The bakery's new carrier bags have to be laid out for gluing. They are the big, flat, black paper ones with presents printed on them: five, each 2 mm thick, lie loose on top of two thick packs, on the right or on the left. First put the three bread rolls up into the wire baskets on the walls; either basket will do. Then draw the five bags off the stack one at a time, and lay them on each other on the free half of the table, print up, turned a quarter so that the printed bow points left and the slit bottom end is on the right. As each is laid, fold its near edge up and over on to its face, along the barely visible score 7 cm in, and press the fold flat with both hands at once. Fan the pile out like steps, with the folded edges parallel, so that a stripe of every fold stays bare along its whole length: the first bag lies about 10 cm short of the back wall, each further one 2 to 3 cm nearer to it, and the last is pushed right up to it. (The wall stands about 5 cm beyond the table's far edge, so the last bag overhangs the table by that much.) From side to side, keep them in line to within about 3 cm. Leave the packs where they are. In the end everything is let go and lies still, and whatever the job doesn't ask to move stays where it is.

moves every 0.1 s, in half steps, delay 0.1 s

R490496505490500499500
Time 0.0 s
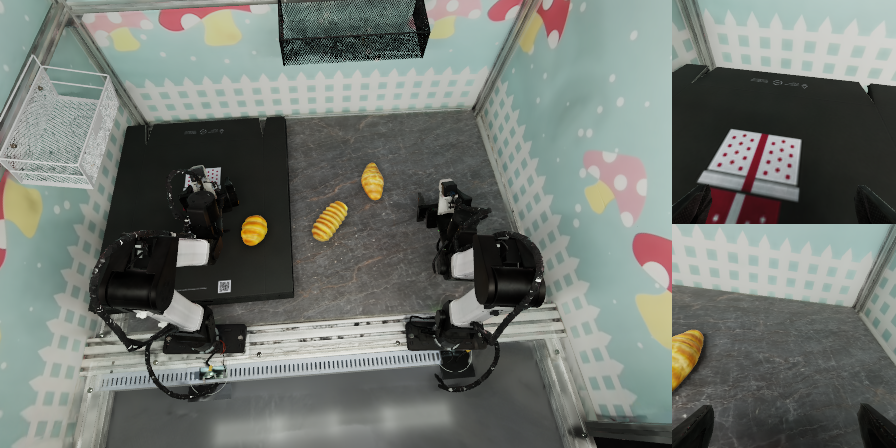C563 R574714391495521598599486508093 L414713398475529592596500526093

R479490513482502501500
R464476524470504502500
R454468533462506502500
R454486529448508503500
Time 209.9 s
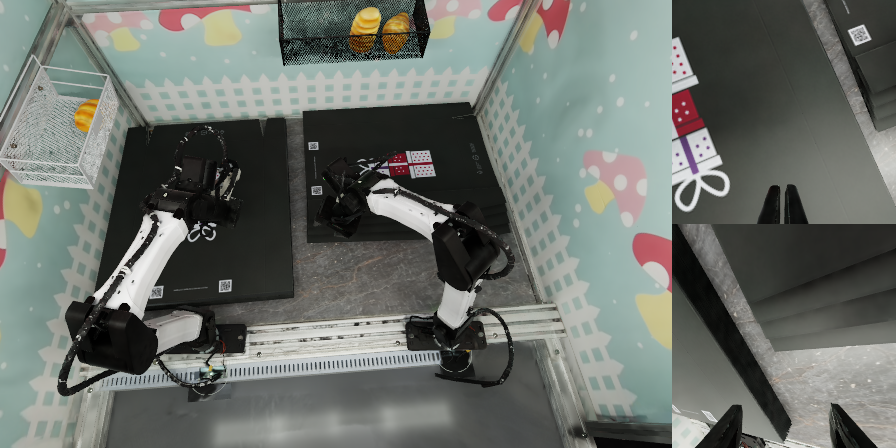C563 R495719364459591503587540471055 L438700368516587546595499468000

R430460468511466519500 L428462467510492497500
R440462474509472517500 L448462473512494499500
R435464476509472517500 L454462473512498499500
R433464478511470519500 L448464471512496499500
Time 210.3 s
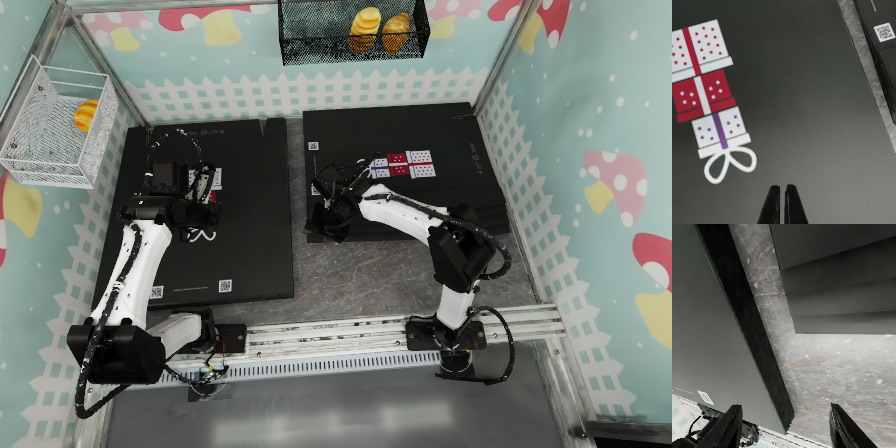C563 R488719359455589500588544483055 L427698365513587547597499475000

R424462473511466521500 L428460467512492499500
R435462478509472519500 L451460475514498501500
R437472480509474517500 L485464485514506501500
R441482482509476517500 L508464497514510501500
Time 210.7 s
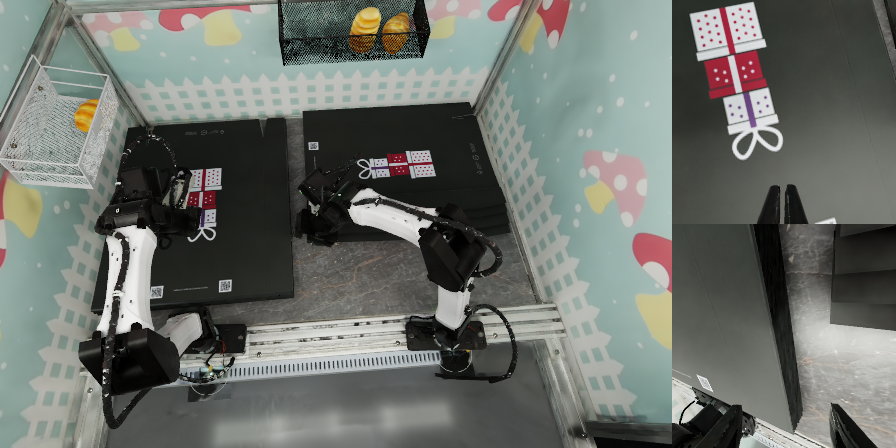C563 R480719355452587496588548495055 L416698360510588547598498483000

R441488484509478517500 L510464501516508501500
R449484485507480516500 L508464503516504501500
R460484493505486514500 L506462504516504501500
R470486500505490514500 L504466504514502501500
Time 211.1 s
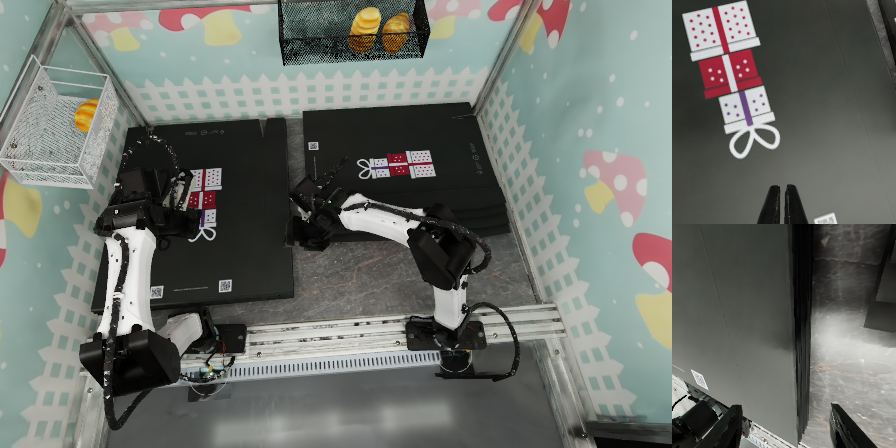C563 R475723353450586494586550504055 L417697360512587547598498480000

R476490500503494512500 L502474506512502503500
R478492497503494510500 L500484506506500502500
R482496493501494508500 L500492504
R482496493499494508500 L500496506
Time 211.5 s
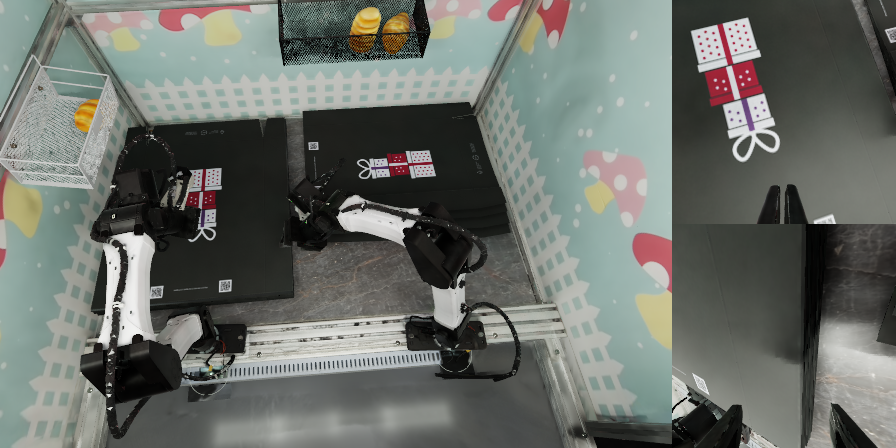C563 R473725354448585495585552505055 L417694360512585552598499479000

R484498493499494508500
R484496493499494508500
R486490493500494506500 L498502502
R486484493499494508500 L496502502
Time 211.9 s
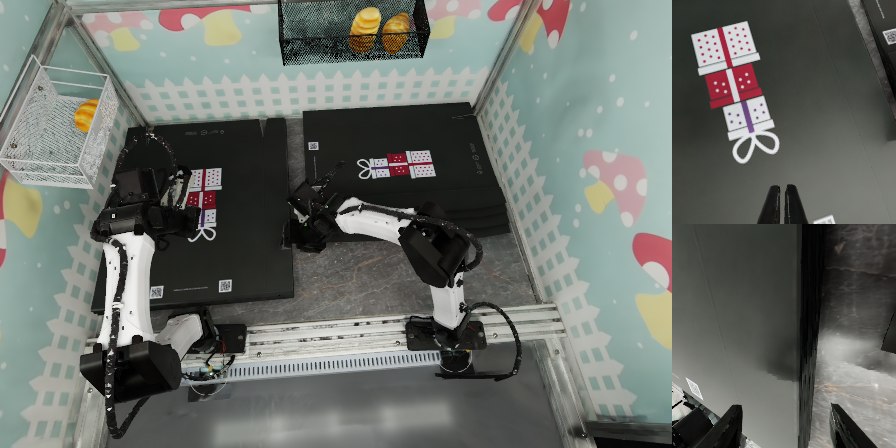C563 R472728354448585495585552506055 L417693360512585552598499478000

R486480493499494508500 L496502502
R486476493501494508500 L496500502
R489478491500496506500 L496500502
R489478491500496506500
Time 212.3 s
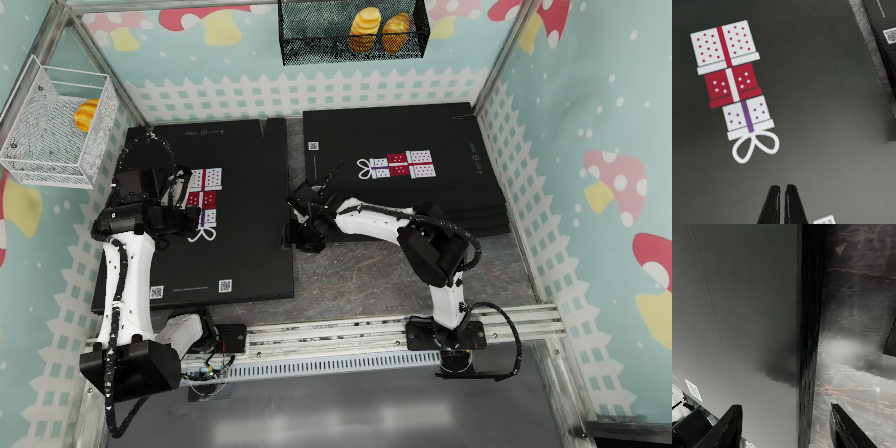C563 R472728354448585495585552506055 L417693360512585552598499478000

R490478493500496506500
R492480496500496506500
R494480500
R496482502
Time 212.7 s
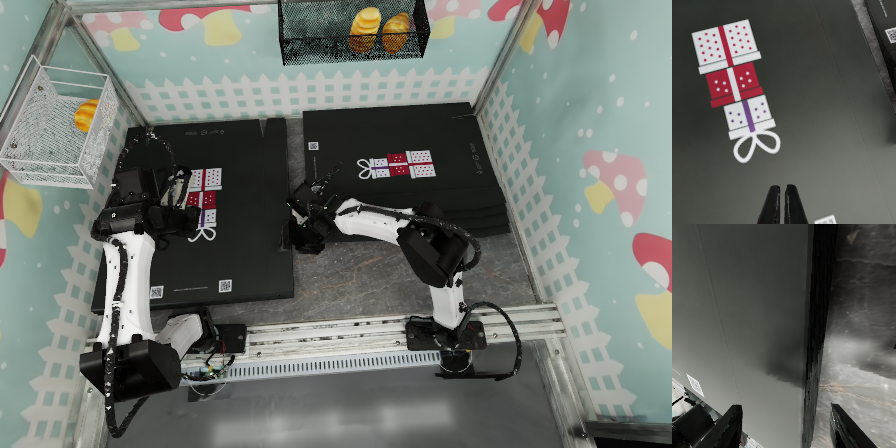C563 R471728352447584493584553507055 L417693360511585551598500479000

R496482504
R498484506
R498486504
R500490502
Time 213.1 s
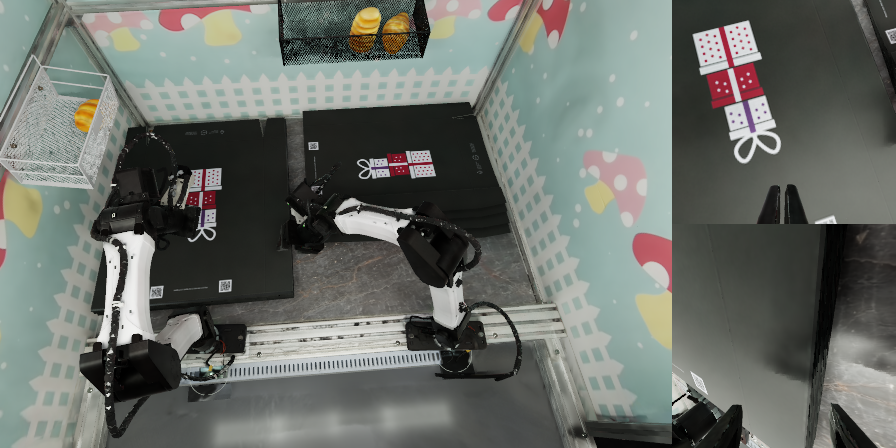C563 R470727353446584492584554507055 L417693360511585552598500479000

R502492502
R502492502
R500494502
hold
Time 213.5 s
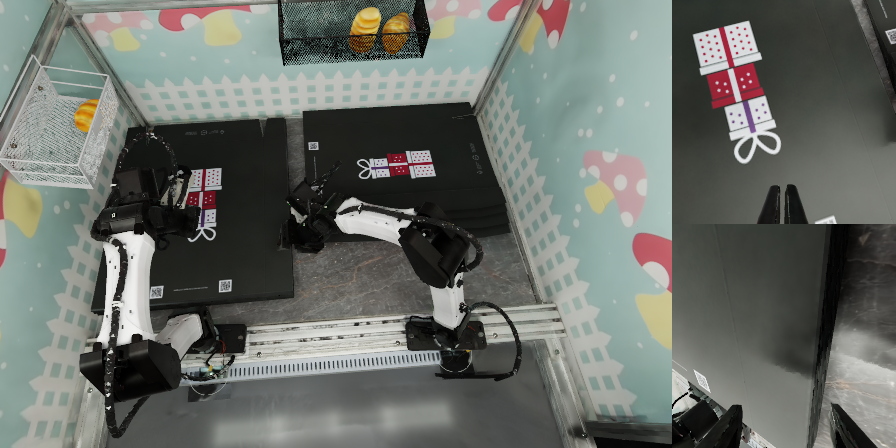C563 R470726352446584493583555508055 L417693360511585552598500479000

hold
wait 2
R500518500
R500532500
R500548500
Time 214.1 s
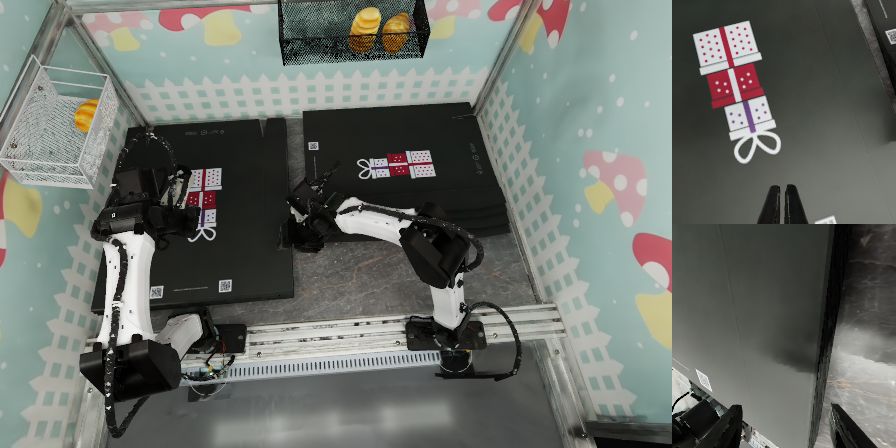C563 R470725353445583493583555508055 L417693360511585552598500479000

R502562498
R506572498498502494500
R506576498499502492500
R512600497499502486500
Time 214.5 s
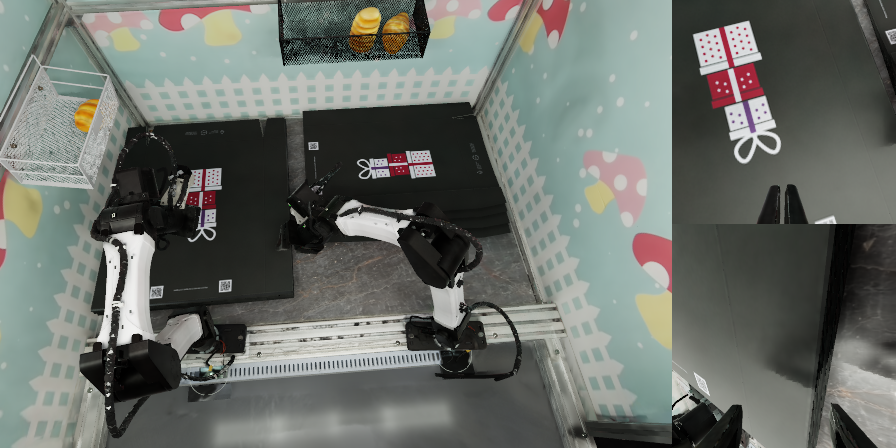C563 R470727353444582494582557509055 L417693360511585552598500479000

R518622493499502480500
R520610493499502480500
R529584490499500484500
R547570483497502482500
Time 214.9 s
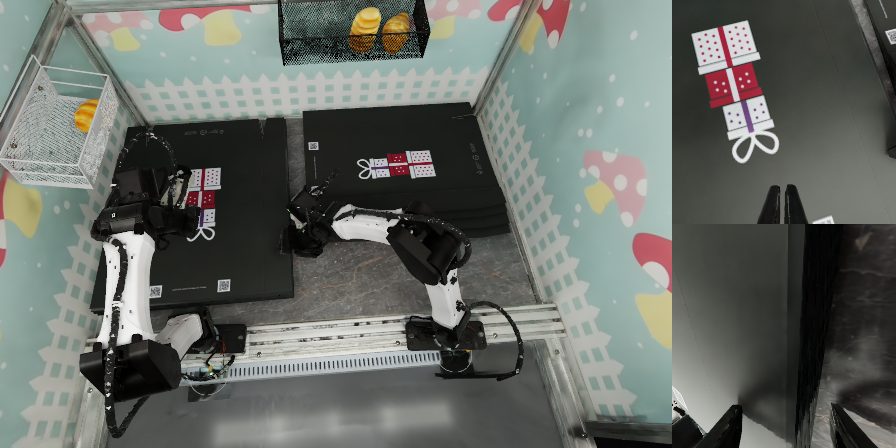C563 R469734353445583494583556509055 L417693360511585552598500479000

R564570478497502480500
R576570471496502476500
R588568466492502473500
R592568464492504471500
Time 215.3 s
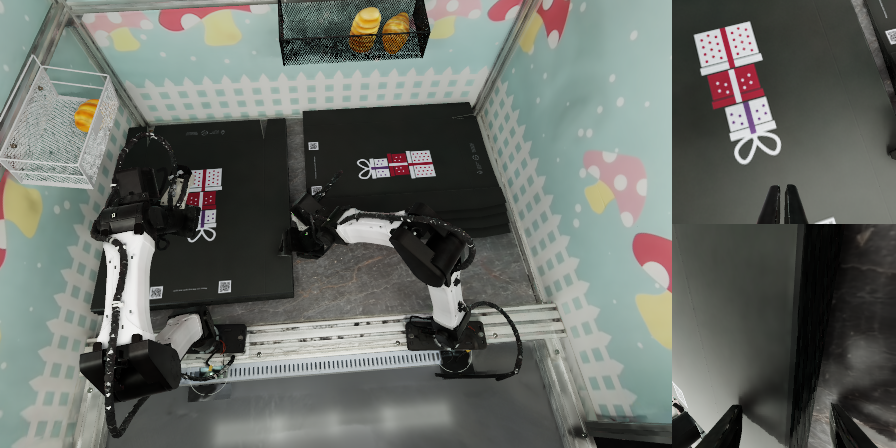C563 R470734352442581496580558512055 L417693360511585552598500479000

R594568466490504471500
R594566468490504469500
R594562474490504469500
R594560478490504469500
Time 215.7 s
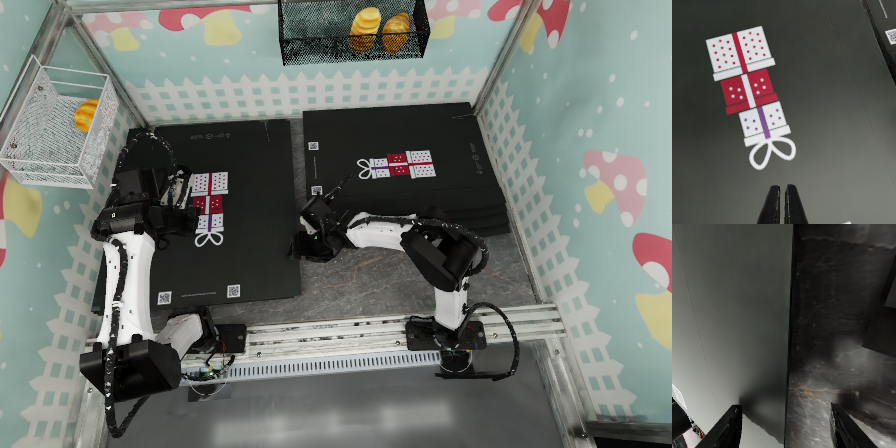C563 R477734350443582497581557512055 L417693360511585552598500479000

R595554480490504471500
R593550482490504471500
R579518481490502475500
R561486482489502479500
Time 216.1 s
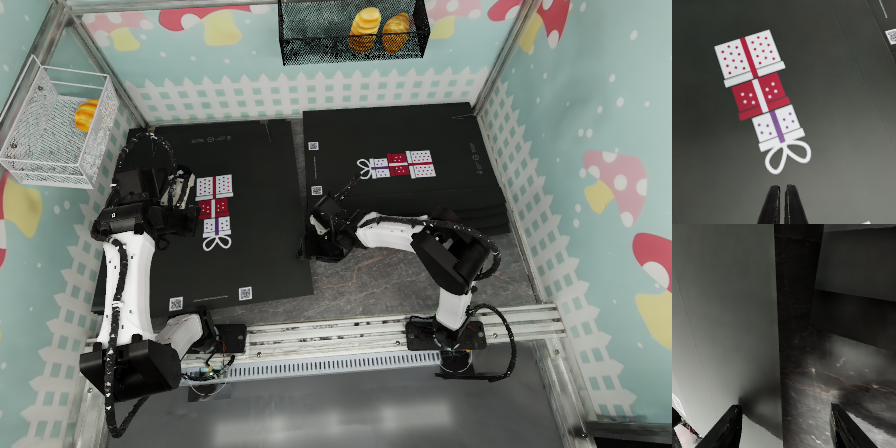C563 R484734350445584497583554511055 L417693360511585552598500479000

R547460481491502485500
R533438488495502492500
R520430505496500500500
R517432515496500504500
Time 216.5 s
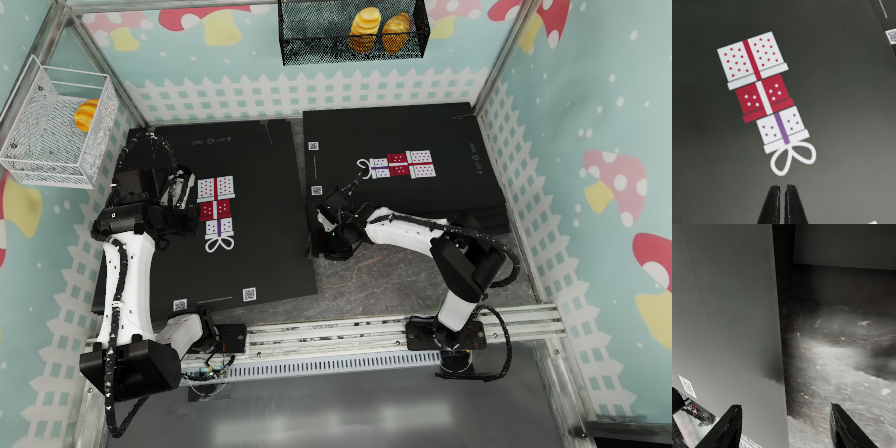C563 R489726348449586495585552510055 L417693360511585552598500479000

R512466539491500509500
R506492557489498515500
R498510570489496519500
R489524575489494521500
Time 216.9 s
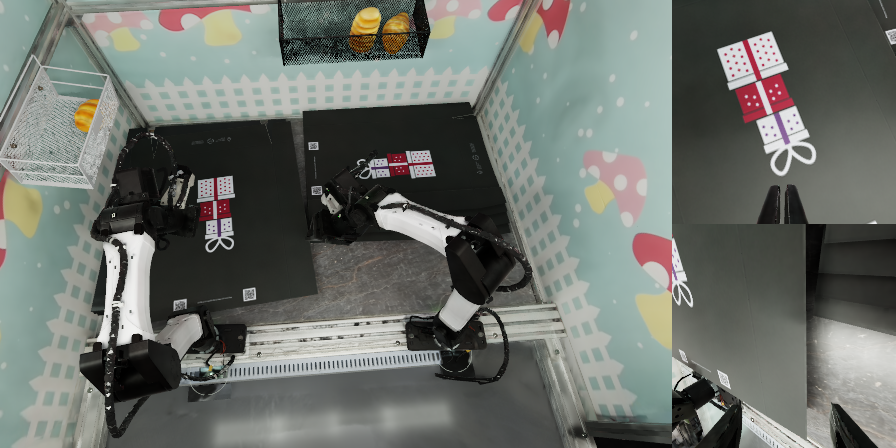C563 R490715357441581497581559508055 L417693360511585552598500479000

R481528575488492525500
R477522577490492529500
R475516581494492532500
R475514583494492534500
